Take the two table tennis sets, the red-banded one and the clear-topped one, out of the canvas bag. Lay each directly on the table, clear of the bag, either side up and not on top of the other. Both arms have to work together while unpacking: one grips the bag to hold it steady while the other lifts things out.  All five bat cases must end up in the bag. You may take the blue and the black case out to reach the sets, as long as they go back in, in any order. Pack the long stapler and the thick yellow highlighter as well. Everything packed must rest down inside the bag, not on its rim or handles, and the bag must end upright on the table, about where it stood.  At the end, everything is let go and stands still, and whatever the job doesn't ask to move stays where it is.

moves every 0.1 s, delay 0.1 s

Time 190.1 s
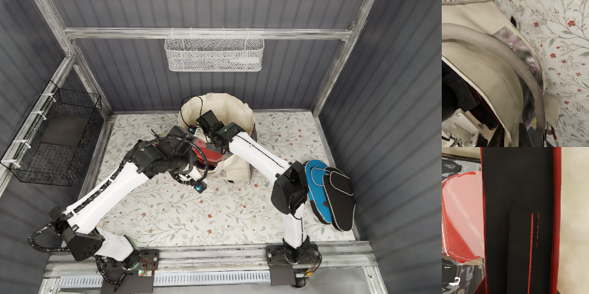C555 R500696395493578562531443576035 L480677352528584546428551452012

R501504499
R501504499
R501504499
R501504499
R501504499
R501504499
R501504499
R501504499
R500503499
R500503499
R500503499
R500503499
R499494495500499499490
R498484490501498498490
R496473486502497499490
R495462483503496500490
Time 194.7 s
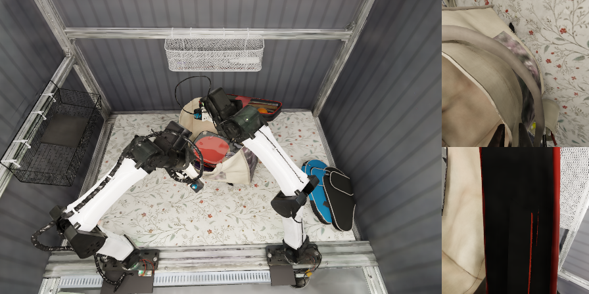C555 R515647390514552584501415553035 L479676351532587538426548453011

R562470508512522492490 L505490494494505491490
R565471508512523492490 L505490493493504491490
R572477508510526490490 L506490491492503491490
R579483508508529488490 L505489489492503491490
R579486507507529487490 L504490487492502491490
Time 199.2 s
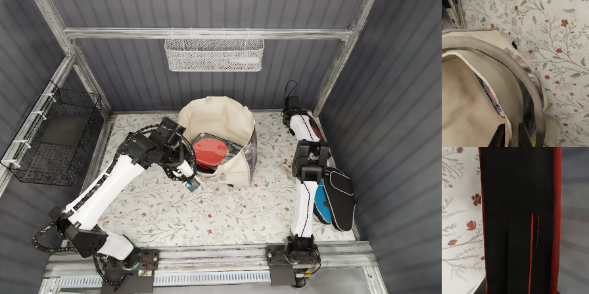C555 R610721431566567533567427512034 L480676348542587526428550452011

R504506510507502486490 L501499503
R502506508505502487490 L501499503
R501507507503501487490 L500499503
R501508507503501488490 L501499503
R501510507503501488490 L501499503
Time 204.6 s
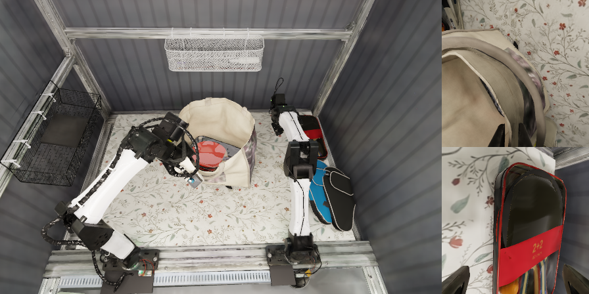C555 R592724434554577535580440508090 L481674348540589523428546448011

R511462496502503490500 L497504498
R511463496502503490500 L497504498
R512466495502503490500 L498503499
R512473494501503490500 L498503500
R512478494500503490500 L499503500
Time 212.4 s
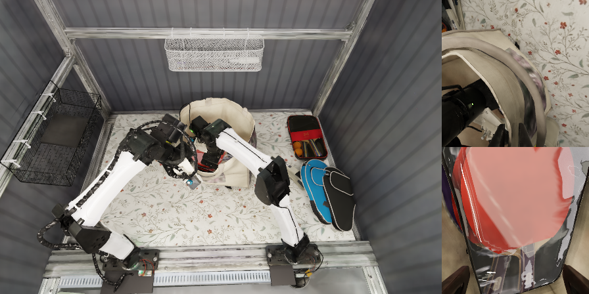C555 R500712382506596526538474589090 L481674348542588524428548450011

R501501498
hold
hold
R500497501
R500496501
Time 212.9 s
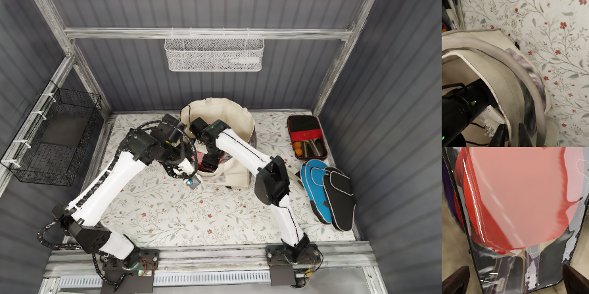C555 R500714381506597524538475589090 L481674348542588524428548450011

R499496501
R500497501
R500497501
R500497501
R500496501
R500496500
R496504499500498501500
R493512498499496501500
R492518497499495500500
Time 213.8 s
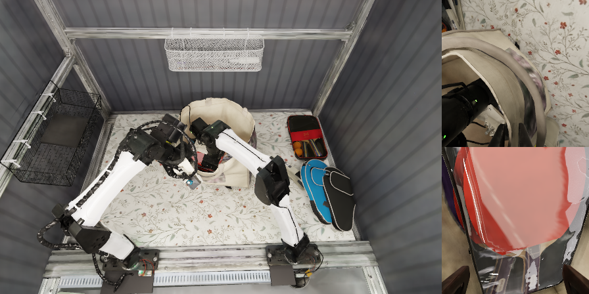C555 R500715380507597524538476589090 L481674348542588524428548450011

R492520498500495500500
R492519500503495499500
R494517501506495498500
R495513504510495497500
R496508505513496496500
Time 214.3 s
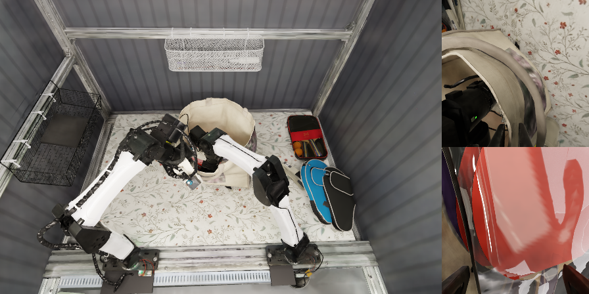C555 R498724379507597525534474590090 L481674348542588524427548451011

R498504507513496496500
R500502508512497496500
R503500509509498496500
R504498511507499497500
R504496511506499497500
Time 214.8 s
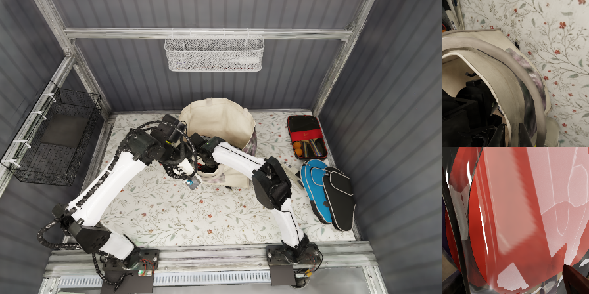C555 R498726380509593536531463588090 L481674348542588524427548451011

R506496512506499497500
R507496514506499497500
R507496514506500497500
R506496513506500497500
R506496512506500497500
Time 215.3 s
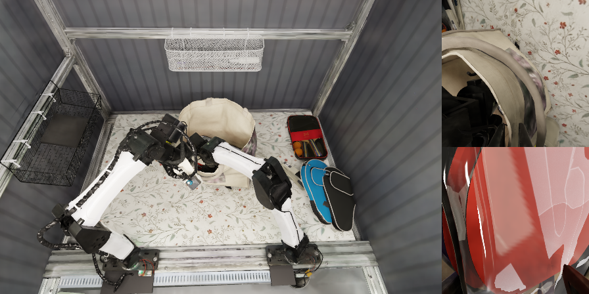C555 R498726381509592537529462588090 L481674348542588524428548450011

R506496512506500497500
R506496512506500497500
R506496512506501497500
R506496511505501498500
R505496510504501498500
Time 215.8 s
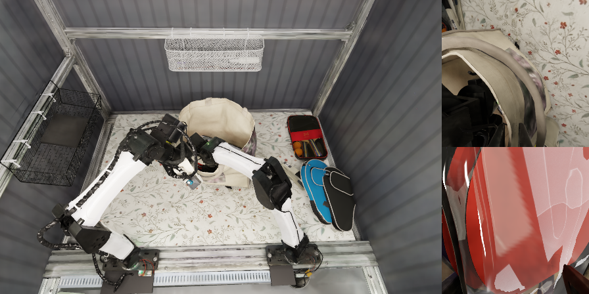C555 R498726382510592539528460587090 L481674348542588524428548450011

R504497508504501499500
R504497507503501499500
R504497506503501499500
R504497505
R504498504
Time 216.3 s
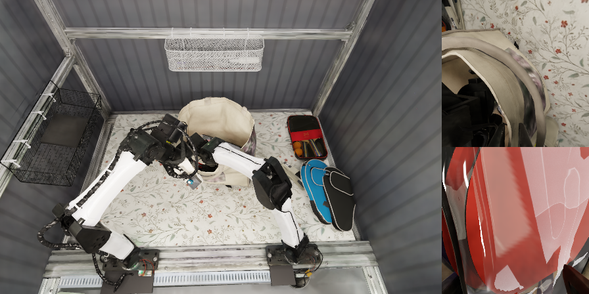C555 R498726383510591541527458586091 L481675349541588525428548450011

R504498503 L501499498
R504499502 L501498498
R503499502 L501498498
R503499501 L501498498
R503499501 L501498498
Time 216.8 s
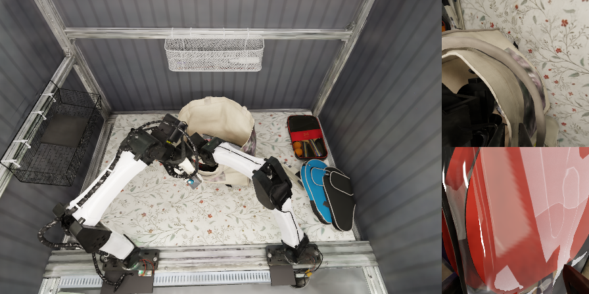C555 R498726384510590542527457586091 L481675349541588525428548450011

R503499501 L501498498
R502499501 L501498498
R502499500 L501498498
L500497498
L500497498
R501498501 L500499498
R501497504501498499500 L500501498
R501496505501497499500 L501503498
R501494506502495499500 L500504498
R499491505502495500500 L500504498
R497488502503494501500 L500503497
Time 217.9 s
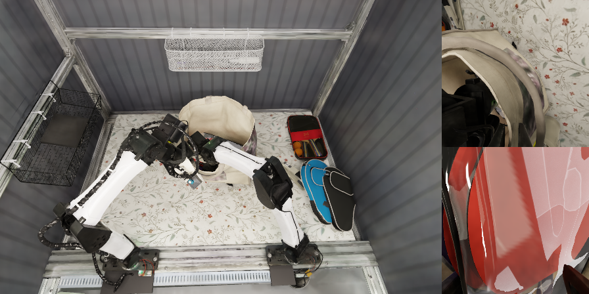C555 R499725385510590543526456586091 L481676350541588525428548450011

R495485500503494502500 L499502496
R494483498504493503500 L499501496
R493480498504494503500 L499501496
R492480498505494503500 L499501497
R492479498505495502500 L500500497
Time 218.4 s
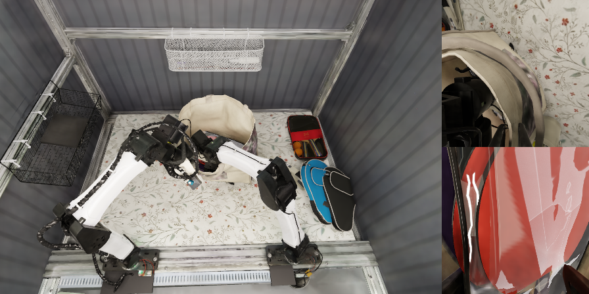C555 R500721385508588547522453585091 L481676349541588525427548451010

R491479497505495502500 L500500498
R491478498506496501500 L500500498
R491478497507496501500 L500499498
R491478498507496501500 L500499498
R491479498507497501500 L500499498
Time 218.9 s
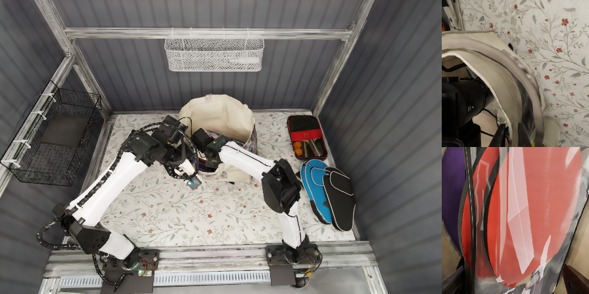C555 R500716385506586551520449584091 L481676349541588525427548451010

R491482499506497501500 L500499498
R491483499506497501500 L500499498
R491483499506497502500
R491482499506497502500
R491484500506498502500
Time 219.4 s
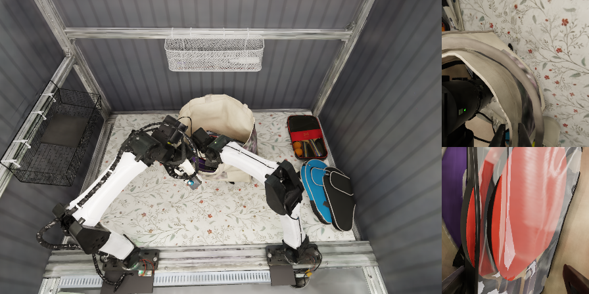C555 R500712385506584554519445582091 L481676349541588525428548451010

R490487500505498502500
R490490500504498502500
R490491500504498502500
R490491500503498502500
R490491500503498502500
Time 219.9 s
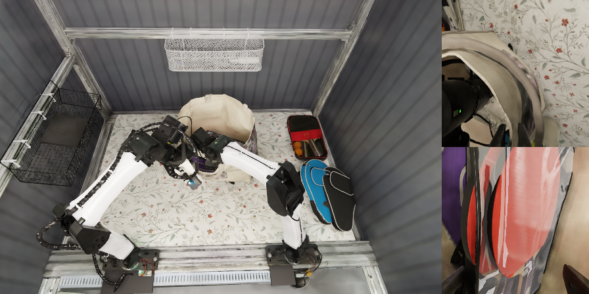C555 R501710385506582556518444581091 L481676349541588525428548451010

R490492500503498503500
R491492500502498503500
R491494501502498504500
R492496501501499504500
R492498501501499504500
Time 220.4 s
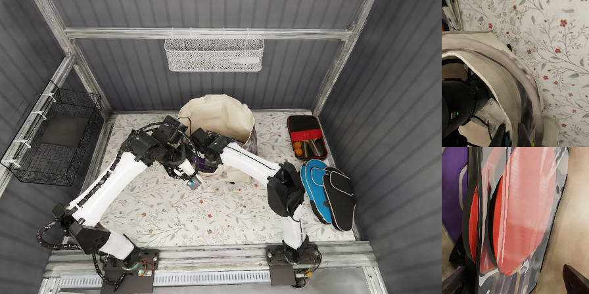C555 R500709385506581558516442580091 L481677349541588524427548450010

R493499501500499503500
R494500501
R495500500 L501499501
R495500500 L501499501
R496501500 L502499501
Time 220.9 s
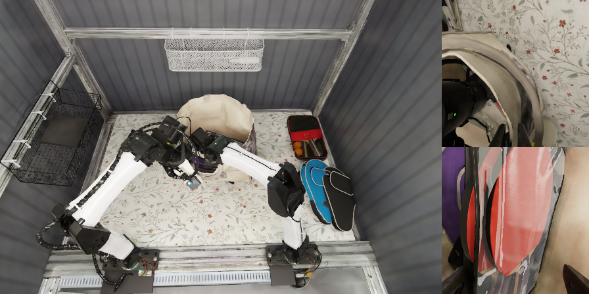C555 R499708385505581559517441579091 L480677349541588524428547449010

R496501500 L502499501
R497501499 L502499502
R497502499 L501499502
R499503499 L502499502
R499503499 L502499501
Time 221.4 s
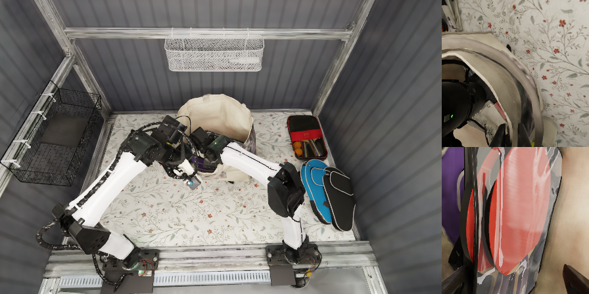C555 R498707386504580559517441579091 L480677349541588524428547449010

R499503499 L502499501
R500503499 L501499502
R500504499 L501499501
R501504499 L502499501
R501504498 L502499501
R501504498 L501499501
R504506496498500498500
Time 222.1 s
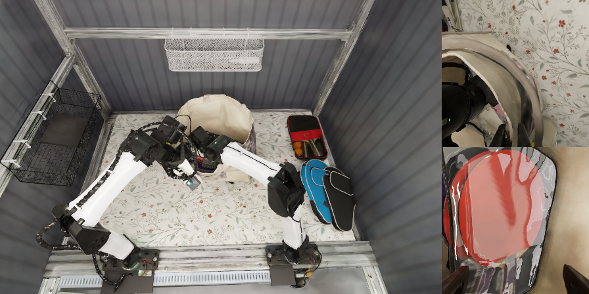C555 R497706387502579561519440578091 L480677348541588524427547450010

R505509493496500497500 L501500503
R506509493496500496500 L502500504
R505509493496500496500 L502500504
R505508494496500497500 L502500503
R504507495497500498500 L502500503
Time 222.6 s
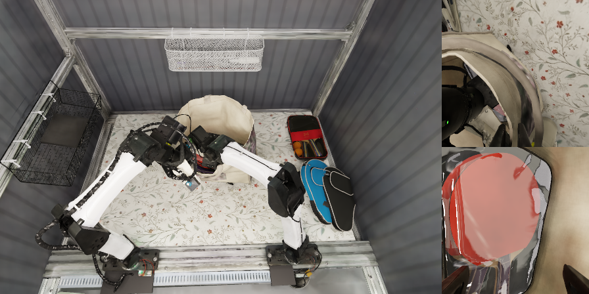C555 R498706387502580561519440578091 L480677348541588523427547450010

R502506496 L502500503
R501505497 L501500503
R500505498 L501500503
R500504498 L501500503
R500503499 L501500503
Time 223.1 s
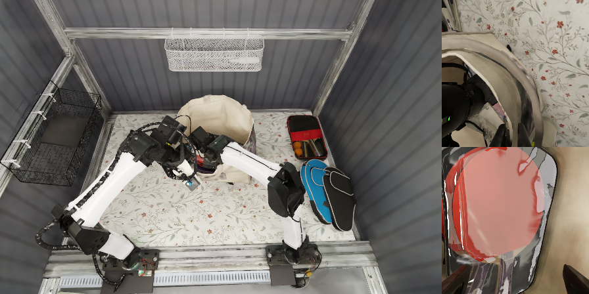C555 R498707386504580559518441579091 L480677348541588523427547450010

R499502499 L501500503
L501500503
L501500503
L501500503
L501496502
L501491502
L501487501
L500482501
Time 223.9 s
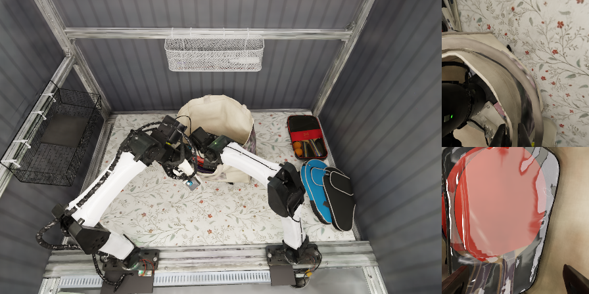C555 R499708385504581559518442579091 L480676348540589523427546449010

L499480498
L498479498
R500503498494502501500 L498481498504501499492
R499505495488505502500 L499483500506502498492
R499506493484507503500 L501486502507502498492
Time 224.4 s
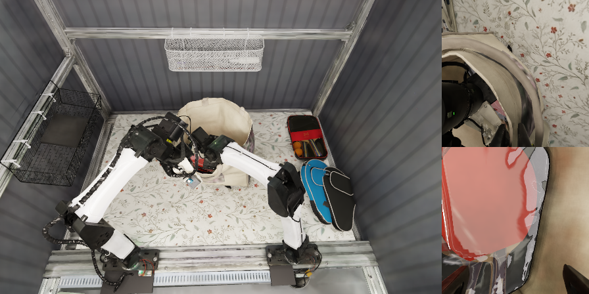C555 R498708385504582557519444580091 L479675347538590519428542445010

R501508492481508503500 L502488504508502498492
R504511489481507501500 L502491505507502497492
R504513488482506501500 L503494506507502498492
R504514488485504500500 L503497507507502498492
R504513489487503500500 L503499508507502498492
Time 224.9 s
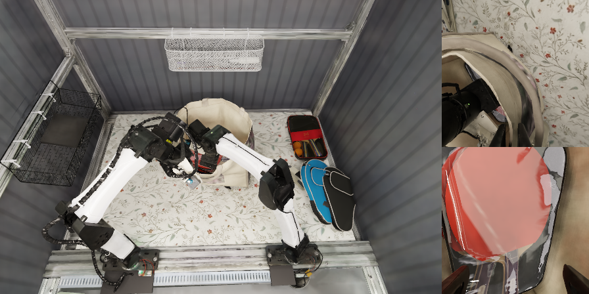C555 R497710384504591540528460587091 L479675346538590519427542445010

R503511492490503500500 L503502509507502498492
R502510495492502501500 L504504510507502498492
R502508497494502501500 L504504510506502498492
R501508498494501501500 L505507511506502499492
R501509499494501500500 L506510512505502500492
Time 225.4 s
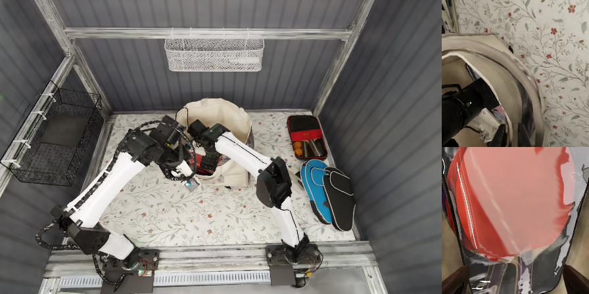C555 R498714381504595531531469590091 L479675345540589520428544447010

R500509499495501500500 L506510512505502500492
R500506499496501500500 L506510513505502501492
R501502499 L506509513504502501492
L505509513504502502492
L505509513504502502492
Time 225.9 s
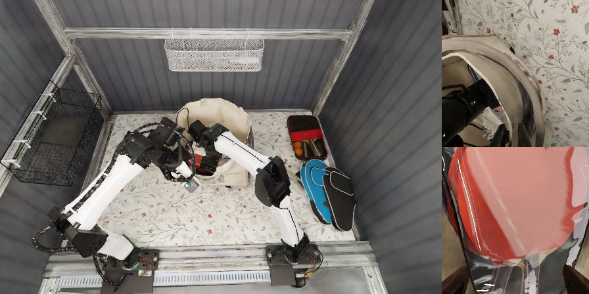C555 R497716381504596527532473591091 L479676345542588521429547447010

R501501501 L505509513504502502492
R501501501 L504509513504502502491
R501502500 L503509512504502503491
L503509512504502503491
L503509512503502503491
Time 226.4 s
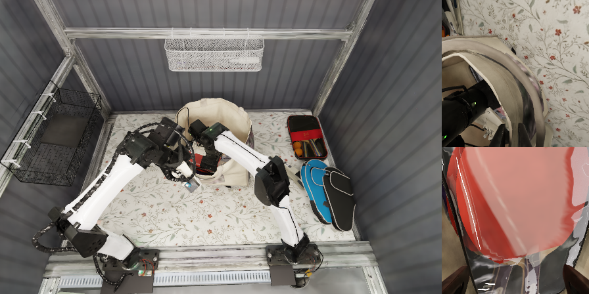C555 R498716381504596526532474591091 L480675345543588522430547447010

L503509512503502503491
L503509512504502503491
L503509511504502503491
L503509511503502503491
L503510512503502503491
L502509512504502503491
L503510511503502503491
R498503499499499500500 L503509511503502503491
R496506497498498499500 L503509511503502503491
R495509496498498499500 L503509511503502503491
R494511494497497499500 L503510511503502503491
R495512494499497499500 L503510511504502503491
R496515495500497498500 L503510511503502503491
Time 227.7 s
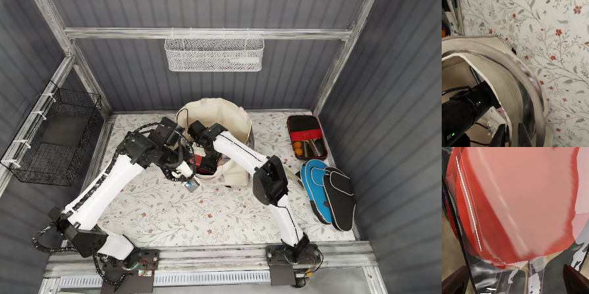C555 R497718381505597524532475592091 L480675345543588522430548447010

R497518494504497497500 L502510511503502503491
R496518495507496497500 L502509512503502504491
R496515498512497496500 L503510511503502504491
R496503504516497497500 L503509511503502504491
R497500505516498498500 L502510511503502504491
